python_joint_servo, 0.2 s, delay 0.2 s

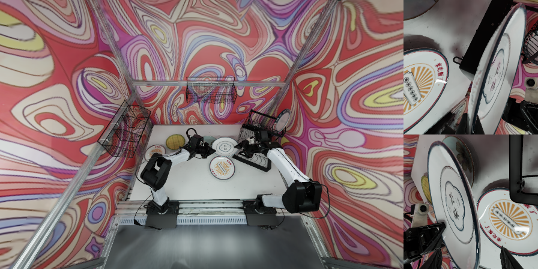R joints 4 78 63 -46 -33 49, 315 -190 200, 38 57 -73, -44 -58 -68, 60. L joints -32 101 60 5 38 -81, 335 -31 152, 21 -86 -47, 36 -37 85, 5. Camera -120 63 892, 64 -1 -77, 0 -100 0
right.servo_j([0.077, 1.356, 1.105, -0.802, -0.579, 0.849])
right.gripper.move(0.060)
left.servo_j([-0.567, 1.755, 1.050, 0.083, 0.670, -1.411])
left.gripper.move(0.005)

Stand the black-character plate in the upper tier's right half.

right.servo_j([0.107, 1.380, 1.047, -0.715, -0.551, 0.895])
right.gripper.move(0.054)
left.gripper.move(0.000)
